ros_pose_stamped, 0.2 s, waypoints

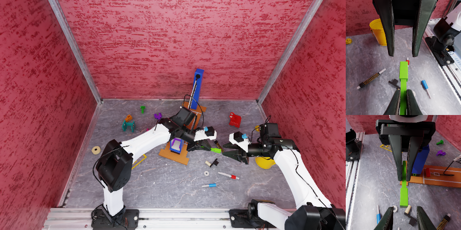R 229 -180 222, 24 84 -48, 97 -25 4, 30. L 248 -105 211, -23 -83 -50, -97 26 1, 7. Camera -127 61 893, 64 -1 -77, 0 -100 1
right_pose: {position: {x: 0.2290, y: -0.1798, z: 0.2224}, orientation: {x: -0.676, y: -0.533, z: -0.413, w: 0.298}}
right_gripper: {position: 0.0298}
left_pose: {position: {x: 0.2479, y: -0.1053, z: 0.2114}, orientation: {x: 0.530, y: -0.685, z: 0.299, w: 0.400}}
left_gripper: {position: 0.0074}

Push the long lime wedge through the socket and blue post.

right_pose: {position: {x: 0.2299, y: -0.1756, z: 0.2166}, orientation: {x: -0.685, y: -0.530, z: -0.402, w: 0.298}}
right_gripper: {position: 0.0300}
left_pose: {position: {x: 0.2477, y: -0.1055, z: 0.2114}, orientation: {x: 0.530, y: -0.686, z: 0.299, w: 0.400}}
left_gripper: {position: 0.0000}
